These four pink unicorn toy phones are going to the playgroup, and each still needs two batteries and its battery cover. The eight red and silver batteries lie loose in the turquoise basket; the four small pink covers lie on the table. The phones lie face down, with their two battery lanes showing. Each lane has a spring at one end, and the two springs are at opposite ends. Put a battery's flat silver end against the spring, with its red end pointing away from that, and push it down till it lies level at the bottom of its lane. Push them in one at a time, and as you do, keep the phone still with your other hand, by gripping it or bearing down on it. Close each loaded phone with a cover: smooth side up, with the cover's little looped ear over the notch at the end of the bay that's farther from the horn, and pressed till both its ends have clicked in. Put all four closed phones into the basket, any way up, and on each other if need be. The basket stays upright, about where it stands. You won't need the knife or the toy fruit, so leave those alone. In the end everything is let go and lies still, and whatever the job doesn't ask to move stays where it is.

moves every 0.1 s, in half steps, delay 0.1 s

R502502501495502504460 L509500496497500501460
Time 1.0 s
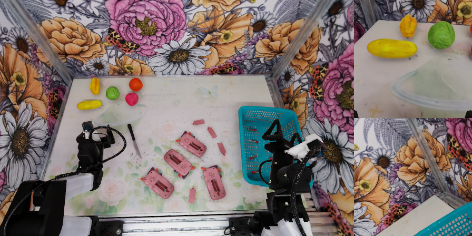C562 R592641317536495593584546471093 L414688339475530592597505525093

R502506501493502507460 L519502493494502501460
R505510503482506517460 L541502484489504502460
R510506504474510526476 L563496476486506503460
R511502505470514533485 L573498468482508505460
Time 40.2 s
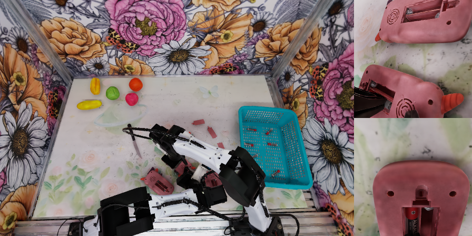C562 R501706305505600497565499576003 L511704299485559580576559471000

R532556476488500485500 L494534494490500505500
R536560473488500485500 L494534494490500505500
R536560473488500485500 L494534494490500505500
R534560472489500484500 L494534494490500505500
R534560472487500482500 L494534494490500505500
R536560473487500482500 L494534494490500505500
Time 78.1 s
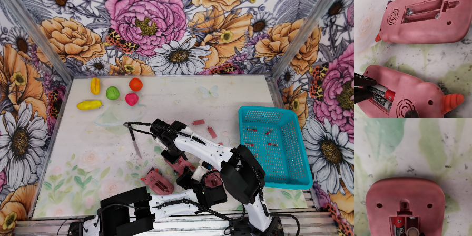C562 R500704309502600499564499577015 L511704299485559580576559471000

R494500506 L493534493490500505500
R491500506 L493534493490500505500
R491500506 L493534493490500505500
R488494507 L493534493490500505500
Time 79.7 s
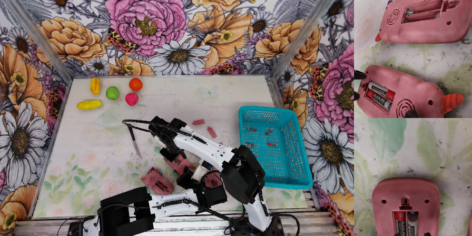C562 R498702311501600500565499576020 L511704299485559580576559471000

R501506498 L493534493490500505500
L493534493490500505500
L493534493490500505500
L493534493490500505500
R500506500500500500487 L494534494490500505500
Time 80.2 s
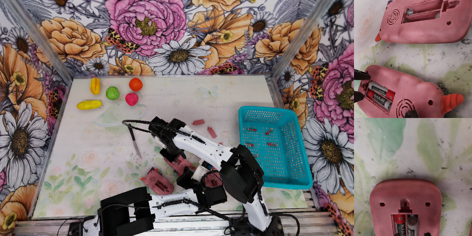C562 R498702311502600499565499576020 L511704299485558580576559471000

R497512498500498500487 L493534493490500505500
R498516499500498500494 L493534493490500505500
R499520497 L493534493490500505500
R504522493 L493534493490500505500
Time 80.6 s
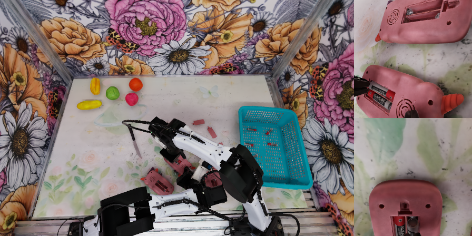C562 R498703311502600499565499576004 L511704299485558580576559471000

R509524489498500499500 L493534493490500505500
R513522487 L493534493490500505500
R518522483498500496500 L493534493490500505500
R524528477495500492500 L494534494490500505500
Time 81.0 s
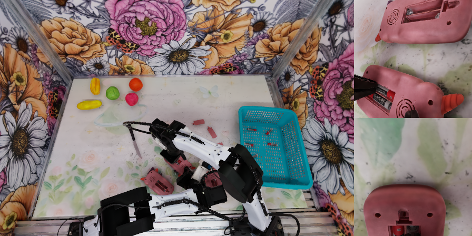C562 R499706310501600499565500576004 L511704299485558580576559471000

R528534475492498490500 L493534493490500505500
R528534475490498489500 L493534493490500505500
R533542471488498485500 L493534493490500505500
R535550468486498484500 L493534493490500505500
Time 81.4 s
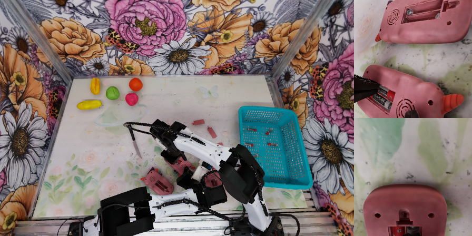C562 R499706310500600500565500576004 L511704299485558580576559471000

R539554465485498483500 L493534493490500505500
R541558462484498480500 L493534493490500505500
R544564461482498479500 L493534493490500505500
R546568458481498478500 L493534493490500505500
R549572457480500475500 L493534493490500505500
R550574456480498475500 L493534493490500505500
R549574457480498475500 L493534493490500505500
R547574456480500475500 L493534493490500505500
R547574456480498475500 L493534493490500505500
R546572458479498477500 L493534493490500505500
R546574458481498478500 L493534493490500505500
R546574458479498477500 L493534493490500505500
R547574459480498475500 L493534493490500505500
R549574457480498475500 L493534493490500505500
R547572459482498476500 L493534493490500505500
R535550468485500483496 L496522495492500505500
R523528479490500489500 L498510496493500503500
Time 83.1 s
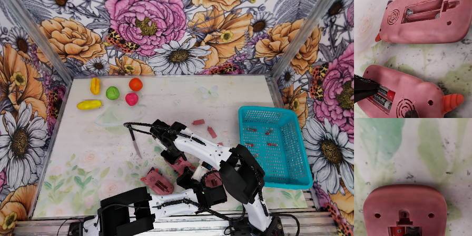C562 R499706310500600500565500576002 L511704299485558580576559471000

R512506489495500492500 L498498499497500501500
R500486500501500498500 L500488500500500500500
R500464500 L503460488
R497442501 L506432475
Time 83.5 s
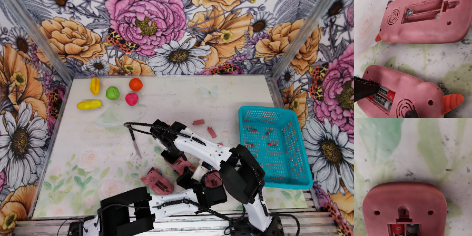C562 R499705310501600499566499576000 L511704299485558580576559471000

R508420505503504502500 L500432467499502502500
R526410504504508500500 L496436462501506503500
R532422502504508500500 L489452469501506503500
R550422511512516503500 L476462456501510510500
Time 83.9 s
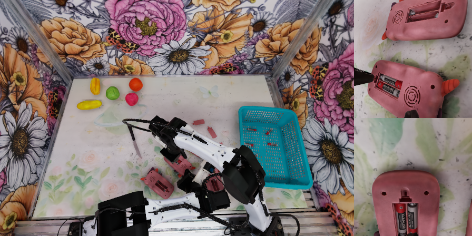C562 R500699310503600498566499575000 L511698295485559579574560469000

R567426521517522506500 L462466440501514517500
R585436523520528506500 L454464423500518522500
R591450525519530503500 L455460419502520523500
R586460529521532504500 L451460421504520524500
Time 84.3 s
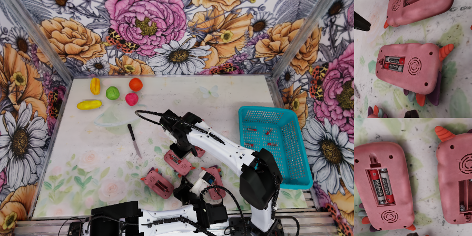C562 R512690312503600503576496565000 L507696283487559580564567461000

R583464529523530505500 L447462423505520525500
R585464531523530505500 L443462426507520526500
R584462532526530504500 L445460427509518527500
R583462534526530504500 L444458428510518525500
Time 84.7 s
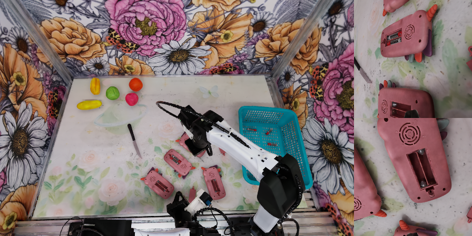C562 R526687315504600508586493551000 L501693270490557582549574454000

R582464531526530504500 L441460429512518526500
R584464532526532504500 L441462436512516526500
R584464532527532503500 L444462443511514524500
R584464532527530503500 L453466463509508520500
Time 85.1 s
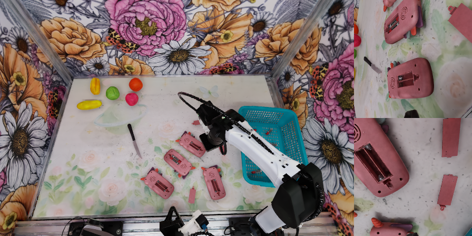C562 R538684318505599514592490537000 L496691258494553585537580453000

R584466532525530502500 L459470479508506517500
R587466532525530502500 L468474494507500512500
R587466532526530500500 L476478501506500509500
R587466532526530500500 L480480501505500508500
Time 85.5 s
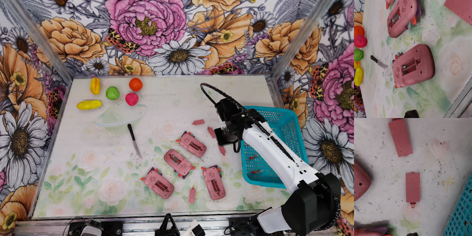C562 R554681323508597521598488518000 L493689254494551586531583453000

R585466531527530498500 L482480503503500507500
R587466532527530498500 L483482504503500507500
R587466532527530498500 L483482504503500507500
R588464533528530497500 L486482503504500505500
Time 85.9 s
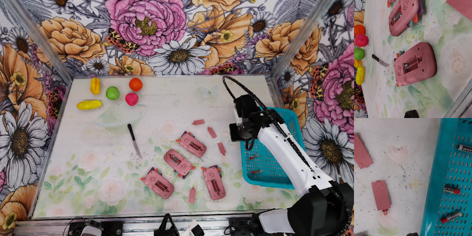C562 R566678326511596526599487503000 L492689254493550586530583454000

R588464533528532497500 L492486502
R588462533528532497500 L494492501
R588462533528532497500 L499496502
R588460533529530495500
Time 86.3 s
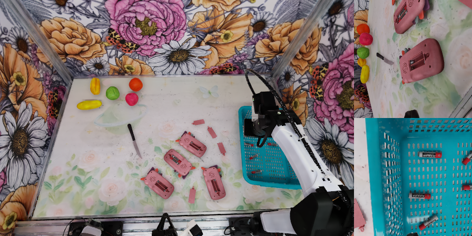C562 R580676329517594529598487485000 L490687254492549587529584455000

R589456535532532494500
R590460538535534494500
R592464542536538492500
R585486542539542491500
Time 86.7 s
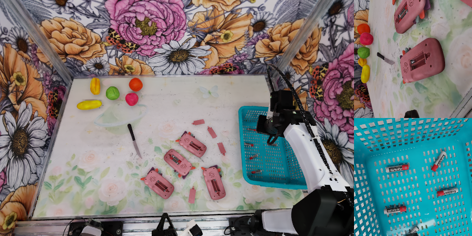C562 R594675331523592533594488468000 L490687254492549587528585455000

R578510541537546490500
R559542533534546491500
R547558530534546491500
R533560530534542491500
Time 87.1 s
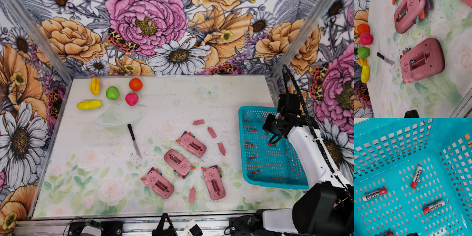C562 R604682333533587535583490446000 L490687254492549587528585455000

R527548532533536490500
R523530534534532488500
R516508534531522489500
R512504529527518491500
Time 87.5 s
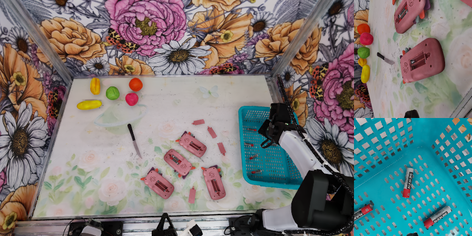C562 R606692334540585535575492434000 L490687254492549587528585455000

R513502525524516492500
R512508522520516491500
R511510516517514492500
R509508515517512492500
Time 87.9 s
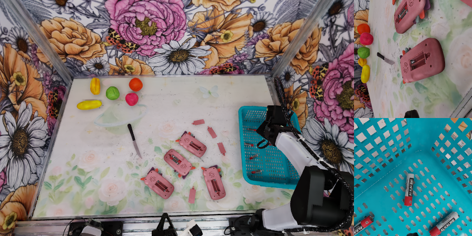C562 R606695335543582537570495429000 L490687254492549587528585455000

R510502514517510492500
R507502514517510492500
R507502514515510491500
R507502514514508493500
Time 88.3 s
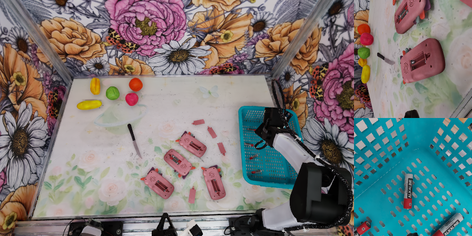C562 R606698335545581537567496426000 L490687254492549587528585455000

R509496513513506491500
R509490513512506493500
R509488513512504493500
R507488512512504493500
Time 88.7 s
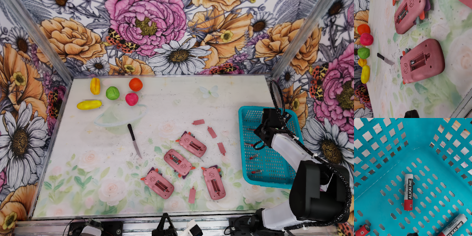C562 R607699336546581537566497425000 L491687254493549587529585455000

R507488512512504493500
R506490509509502494500
R505490508508502495500
R504492505
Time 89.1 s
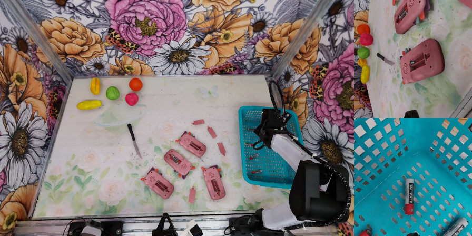C562 R607699337548578539565498424000 L491687254493549587529585455000

R501494503
hold
hold
hold
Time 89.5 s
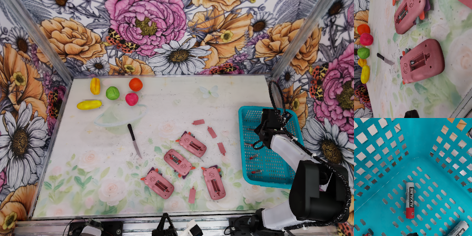C562 R608698337549577540565498424000 L491687254493549587529585455000

hold
hold
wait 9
R507508504497500501524
R514512511497500501524
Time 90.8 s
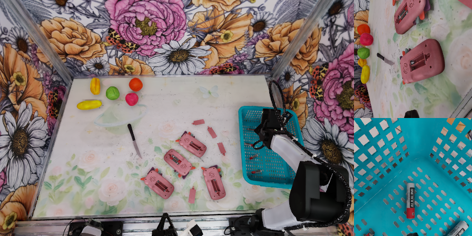C562 R608698337549577540565499424003 L491687254493549587529585455000

R524524522497500501517
R529534533
R531538541
R522522540
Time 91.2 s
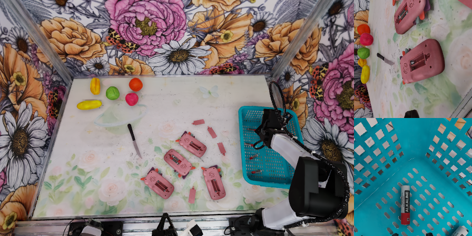C562 R610701337550578538564496423023 L491687254493549587529585455000

R515514540506496502500
R513514539506496502500
R512520536506496502500
R513522532
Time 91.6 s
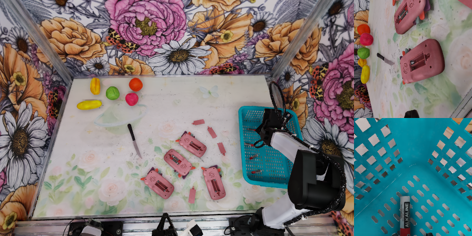C562 R612705340550578538563497423023 L491687254493549587529585455000

R511520531
R509516527
R508520524
R508520524
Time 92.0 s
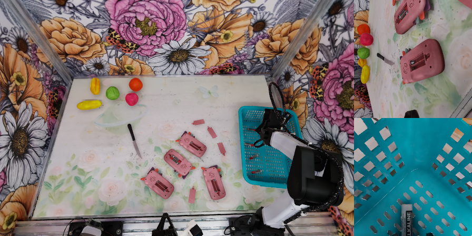C562 R613706341550577539564497423023 L491687254493549587529585455000

R509520523
R506516520
R506512520
R504510519
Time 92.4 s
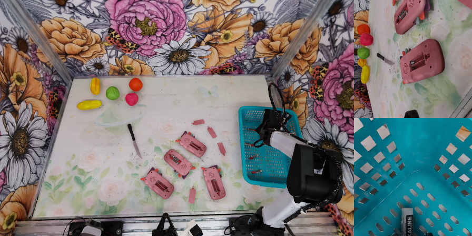C562 R614707342550577539564498423023 L491687254493549587529585455000

R504510519
R505510518
R505508515
R501500513
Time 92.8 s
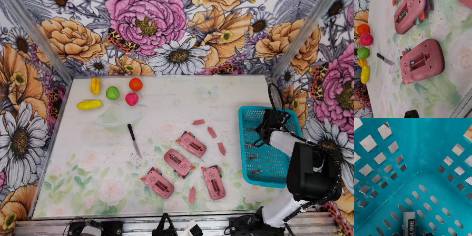C562 R614709343550577539564498423023 L491687254493549587529585455000

R499498509
R500498504
hold
hold
